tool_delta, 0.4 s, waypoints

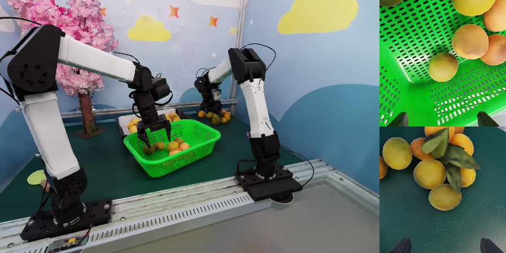R 138 335 954, 30 80 52, 83 5 -56, 67. L -111 307 552, 23 97 3, 95 -23 23, 71. Camera 432, 0 40 91, 100 0 0

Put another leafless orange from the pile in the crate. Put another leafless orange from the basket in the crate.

R501501600495506498501 L503503598499500491501
